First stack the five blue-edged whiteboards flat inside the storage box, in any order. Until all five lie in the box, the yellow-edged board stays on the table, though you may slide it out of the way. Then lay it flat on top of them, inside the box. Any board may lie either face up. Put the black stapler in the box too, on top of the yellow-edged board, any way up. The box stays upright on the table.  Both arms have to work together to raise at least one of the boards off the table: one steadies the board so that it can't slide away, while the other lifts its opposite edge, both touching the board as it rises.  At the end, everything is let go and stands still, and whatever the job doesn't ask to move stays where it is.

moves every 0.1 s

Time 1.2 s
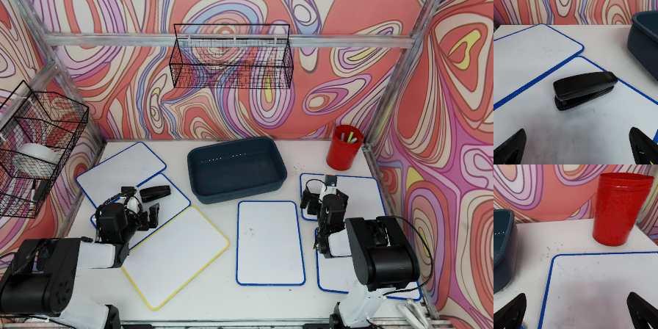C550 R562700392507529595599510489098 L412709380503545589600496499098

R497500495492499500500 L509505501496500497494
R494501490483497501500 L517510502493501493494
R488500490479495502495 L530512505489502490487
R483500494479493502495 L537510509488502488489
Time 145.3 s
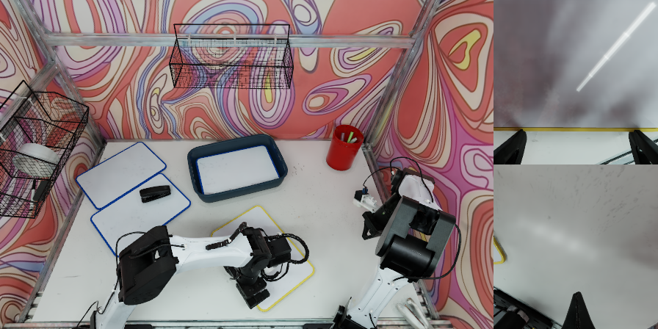C550 R589707351468594489592533522000 L497721315489599493560501420097

L535506510498486501500
L533507511499487501500
L529508512498488502500
L527508513499490501500
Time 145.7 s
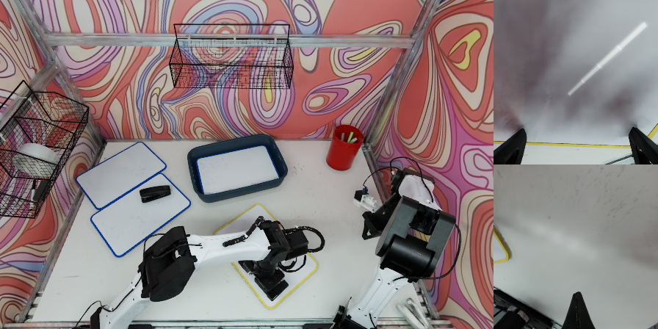C550 R589707351468594489592533522000 L510721319492599492569500427097

L524509512499492500500
L510508504498495501500
L501506499498497502500
L492503493498498502500
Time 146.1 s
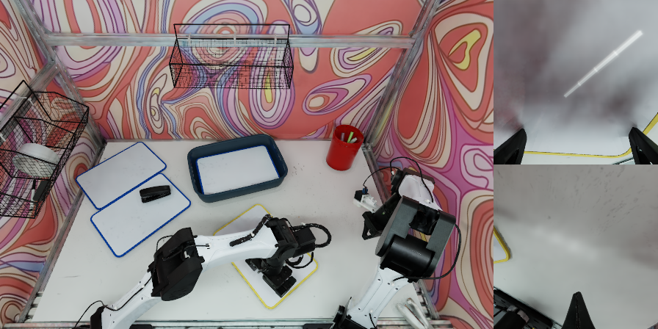C550 R589707351468594489592533522000 L514721320493599492572500431097

L489501490
L488489490
L491477492
L485462507500504498500
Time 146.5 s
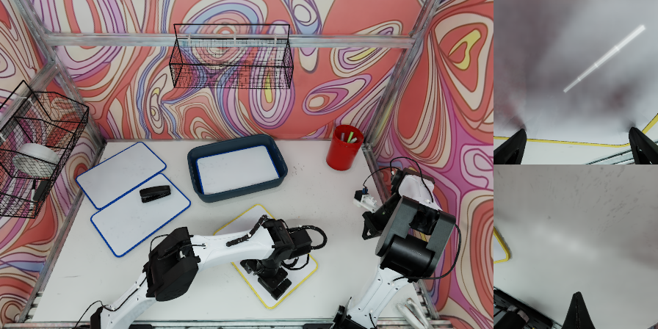C550 R589707351468594489592533522000 L509719317490599490573500432097

L476450521500508496500
L475454533500510494500
L474467543499509493500
L477482544499509494500
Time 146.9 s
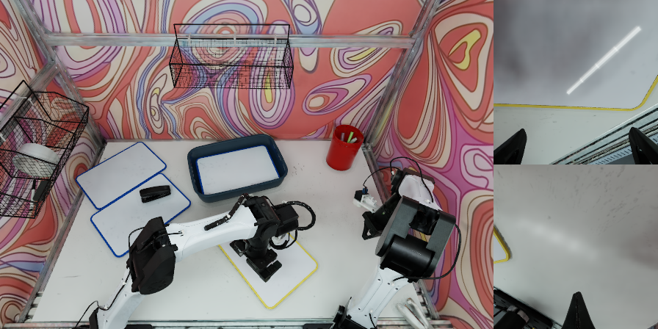C550 R589707351468594489592533522000 L502707327495599490570497429097

L487492528499509496500
L489493526499510495493
L487492529499509494493
L485491536500509492500
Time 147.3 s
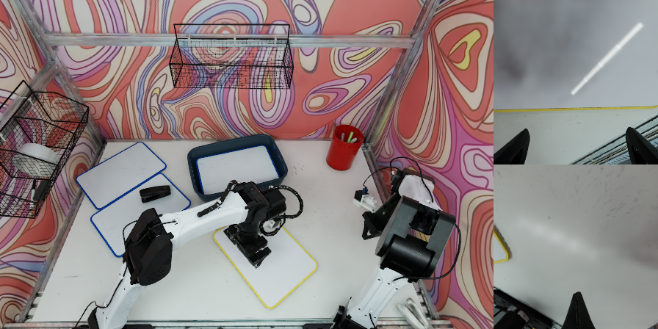C550 R589707351468594489592533522000 L497706336496599489566494425091

L488491532500507493500
L487490532501507492500
L487489531501509491500
L485487536502509490500
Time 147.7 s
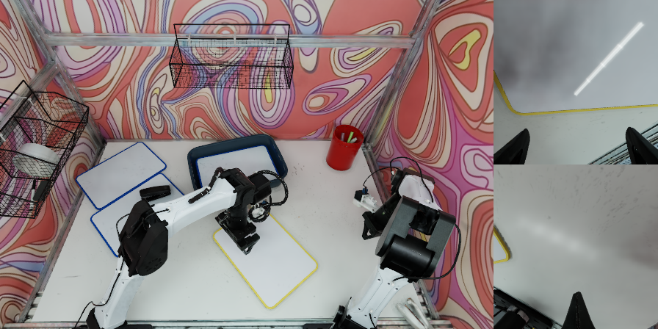C550 R589707351468594489592533522000 L490706346498599487563491423091

L489488529502507491500
L487487532503507490495
L486486532504508490495
L483484536504509489500
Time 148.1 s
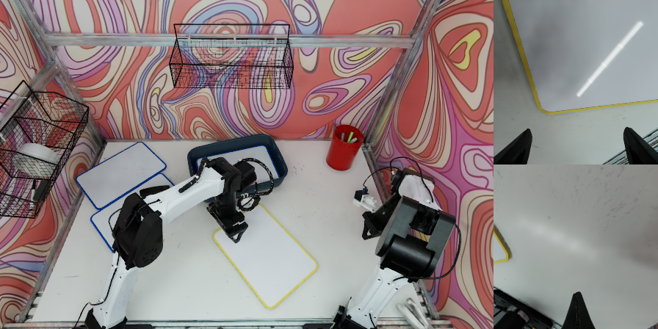C550 R589707351468594489592533522000 L483705354502599486560488421086

L488485530504507490500
L486486531505508490500
L484486530505509490500
L479485534506509489500
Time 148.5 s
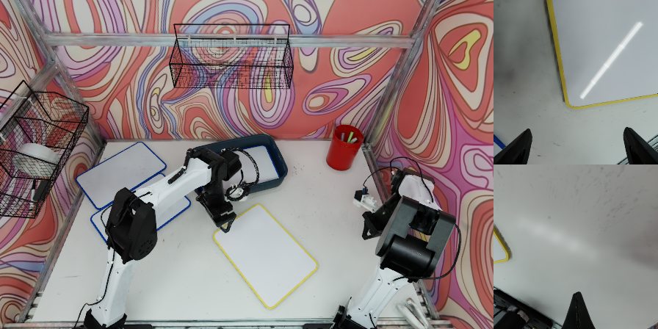C550 R589707351468594489592533522000 L475705362505599486556486418086

L485485529506507490500
L482484530507507490494
L481484530508508490494
L477483533508509490500
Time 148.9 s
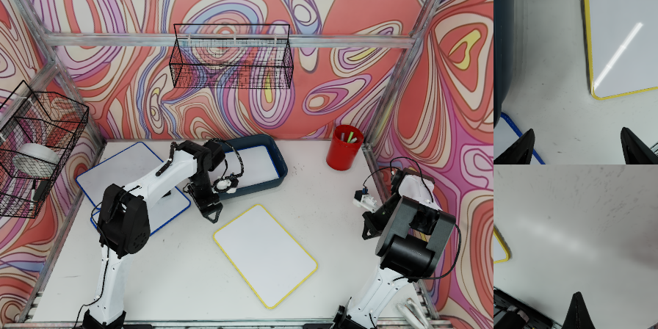C550 R589707351468594489592533522000 L466704370509599488553485416081

L483485528508507491500
L480485528508507491500
L478486526508509491500
L473485529509509491500
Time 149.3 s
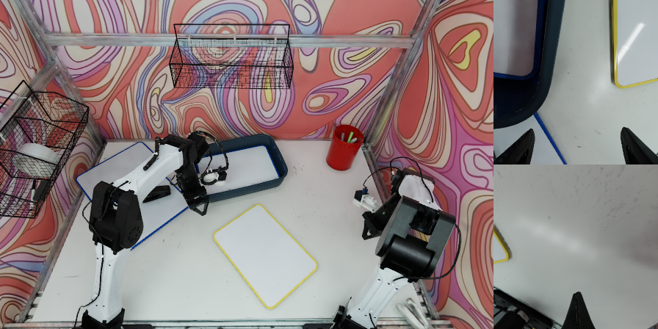C550 R589707351468594489592533522000 L458703375512599489550485415081

L479485525509507492500
L477484525510507492494
L476483525510508492494
L470483526511509492500
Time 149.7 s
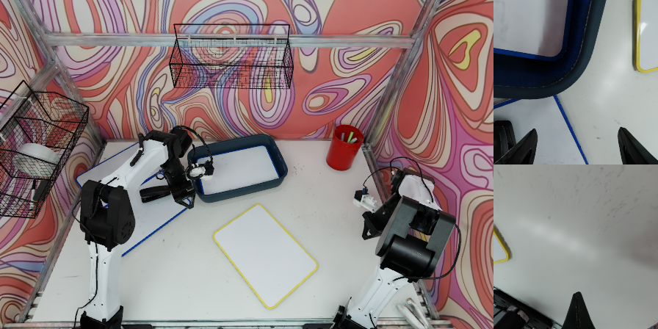C550 R589707351468594489592533522000 L447702381516598492546486412076

L477484523510507493500
L475484522510508493500
L474483522511509493500
L469482524512509493500
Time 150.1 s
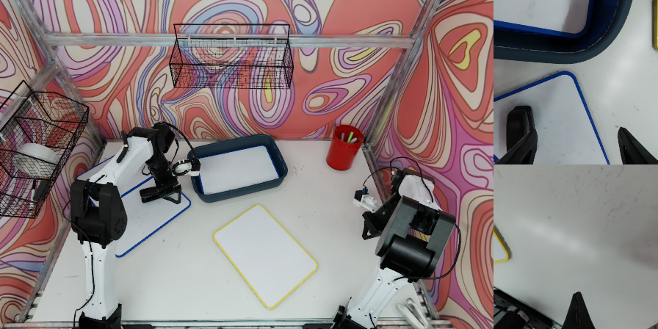C550 R589707351468594489592533522000 L437701386518598495542488410076

L475483521511507494500
L473485521512507494495
L472487521512508494495
L469487522513508494500
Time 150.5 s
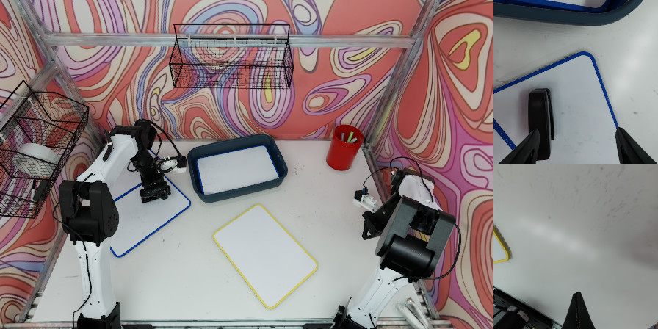C550 R589707351468594489592533522000 L426700389520598499539491408071

L473488521512507495500
L479493520511506496500
L487497520509505496500
L490501519508504496500
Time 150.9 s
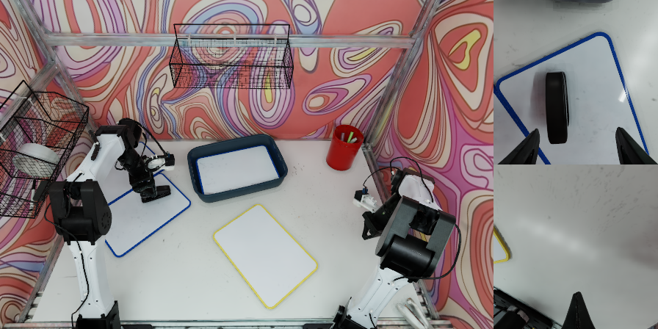C550 R589707351468594489592533522000 L418700392522598503536495407071

L491503518507504495500
L490506518506503496500
L492508516504502496500
L494510516503502496500
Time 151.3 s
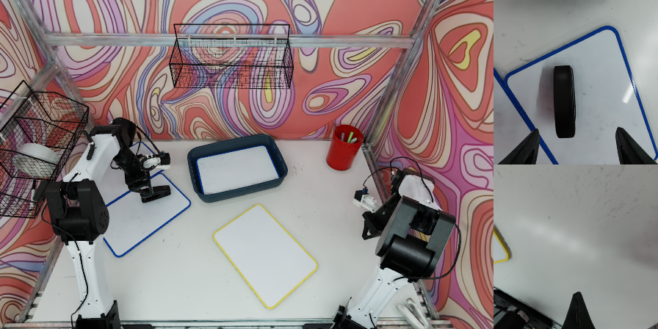C550 R589707351468594489592533522000 L415700393522597505536497407071

L495511515503502496500
L494511515503502496500
L494510514503502496500
L496509513503502496500
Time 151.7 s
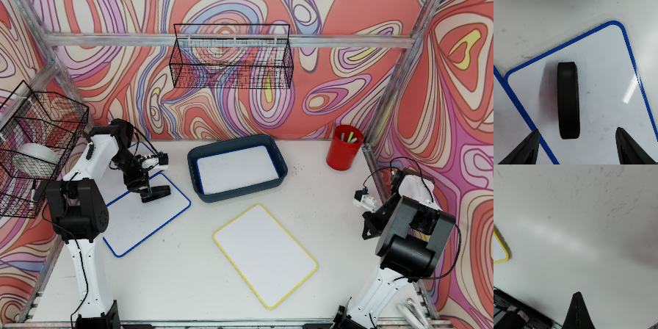C550 R589707351468594489592533522000 L413702394523597505536496407071

L498507513503502496500
L500505512504502497500
L501505512503502497500
L501505511503502497500
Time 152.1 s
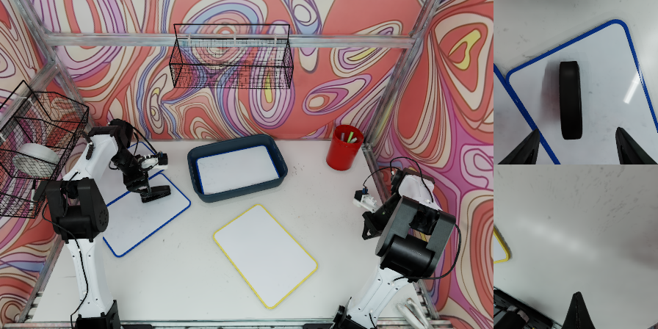C550 R589707351468594489592533522000 L413702395523597506535497407071

L500505510503502497500
L500505509502502497500
L500503507502501498500
L500501504
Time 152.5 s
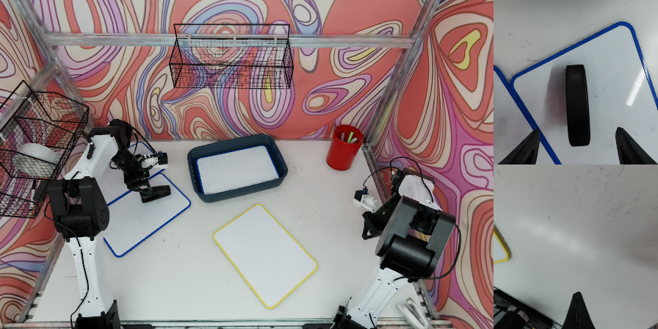C550 R589707351468594489592533522000 L413704398526596507534498406071

hold
hold
hold
hold
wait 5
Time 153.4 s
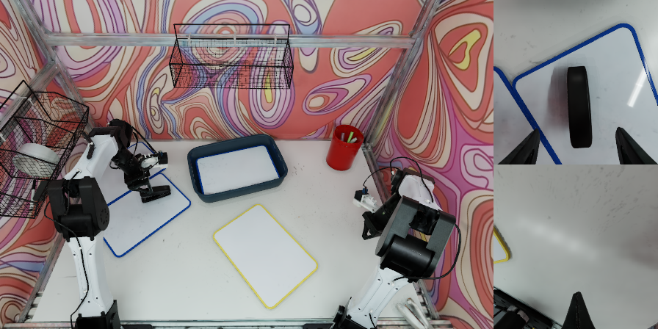C550 R589707351468594489592533522000 L413704398526596507534498406071

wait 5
L500498500
L500498500
L499498499500497500500
L499498498500494500500
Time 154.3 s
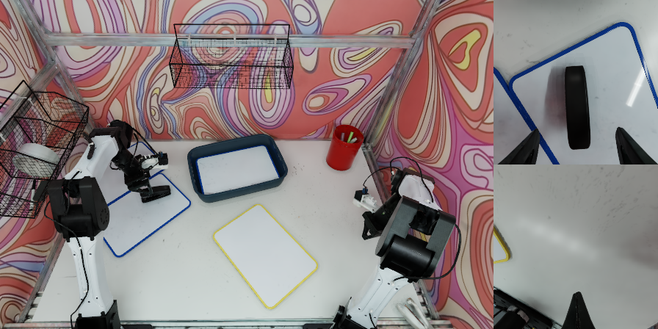C550 R589707351468594489592533522000 L413705397526596506534497406071

L501508500501494500500
L503515503502495500500
L503511506503497501500
L504511509504498501495
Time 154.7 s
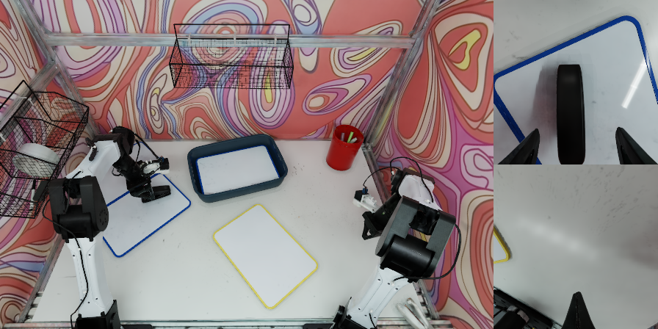C550 R589707351468594489592533522000 L413710396526596506538495408070

L504511509504499501495
L504515507
L504510506
L505509506502499501493
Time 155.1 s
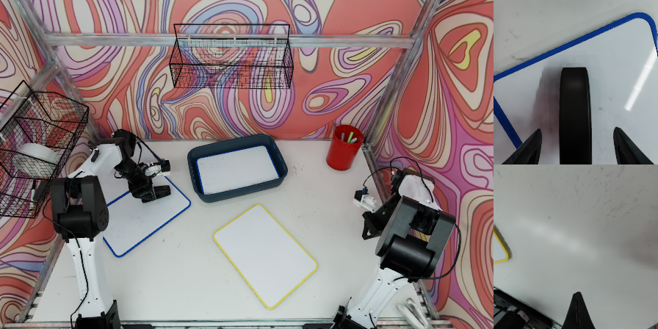C550 R589707351468594489592533522000 L413714397526596508539497408065

L505509506501499501493
L505511504
L504512504
L504514502499500501493
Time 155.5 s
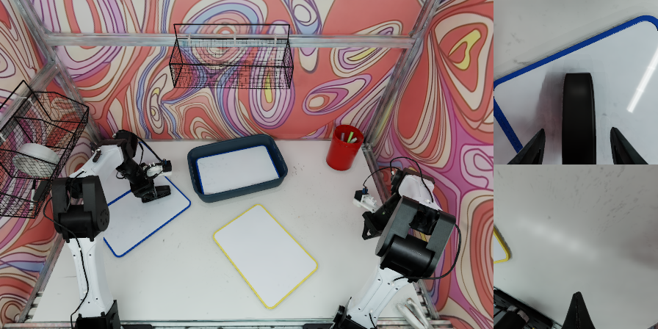C550 R589707351468594489592533522000 L414715398526596510539499408059

L504516502499500501493
L504515502
L504514501498500501485
L503512501498500501485
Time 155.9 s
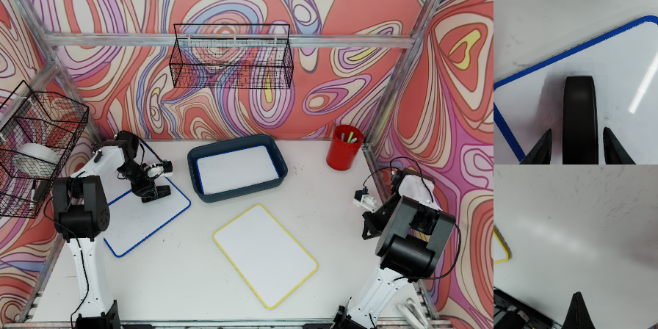C550 R589707351468594489592533522000 L414716398526596510539500408044

L503512500498499501460
L502512500498499501460
L502513500498499501472
L502512500498500501472
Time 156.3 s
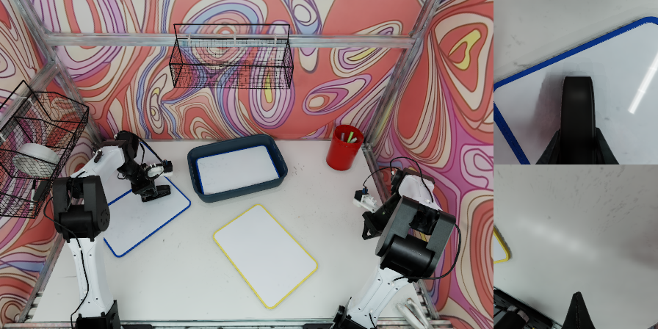C550 R589707351468594489592533522000 L415716398526596511539499408028

L502512500498500501472
L502512500
L502512500
L502512500
L502512500
L502512500
L502511500
L502511500
L502512500
L502506500
L502500500
L502488499
L502477499
L514475493499503500490
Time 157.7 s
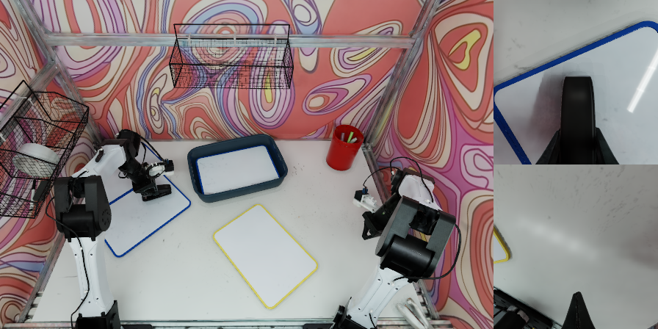C550 R589707351468594489592533522000 L416714399526596510539499408028

L525475487500506500490
L535478480500508500490
L538475474501509500490
L536469474504509500490
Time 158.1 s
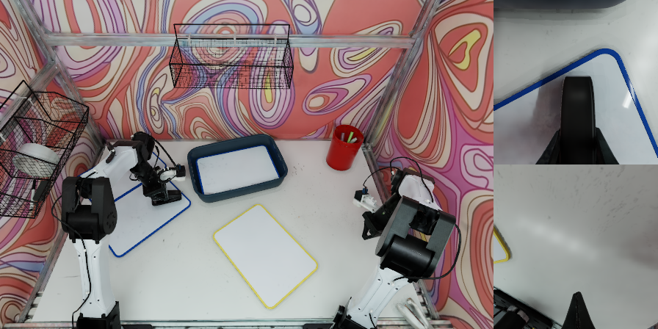C550 R589707351468594489592533522000 L427715392526597502530494405028

L532467476505508499490
L520471487506505499490
L519475486505505499490
L522478481505506499490
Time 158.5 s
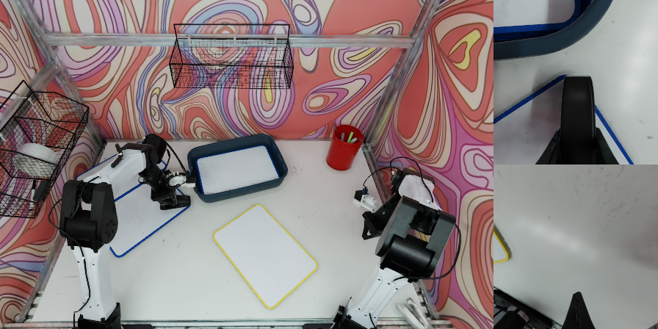C550 R589707351468594489592533522000 L436711385526596501522495403028

L527477474505508499490
L531474471505509499490
L531473471506510499490
L528476471506509498490
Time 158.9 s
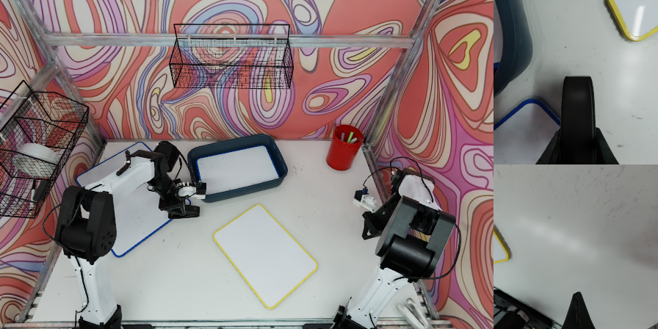C550 R589707351468594489592533522000 L446709374526597497511494401028

L516480481505505499490
L514481481505505499490
L516482477505506498490
L519483468504508498490
